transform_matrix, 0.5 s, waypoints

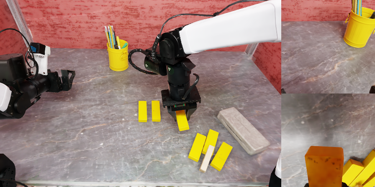R 235 -119 70, -8 -21 -97, 2 -98 21, 30. L 380 285 117, 93 -22 -30, -20 -97 11, 90. Camera -123 14 495, 73 -1 -68, 0 -100 2
right matrix: 0.997 0.022 -0.078 0.235 0.004 -0.977 -0.213 -0.119 -0.081 0.212 -0.974 0.070; gripper: 0.030
left matrix: 0.315 -0.197 0.928 0.380 0.042 -0.974 -0.222 0.285 0.948 0.109 -0.299 0.117; gripper: 0.090

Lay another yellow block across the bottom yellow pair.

right matrix: 0.657 0.754 0.005 0.289 0.750 -0.653 -0.105 -0.066 -0.076 0.073 -0.994 0.073; gripper: 0.019
left matrix: 0.314 -0.198 0.929 0.380 0.042 -0.974 -0.222 0.285 0.948 0.109 -0.298 0.117
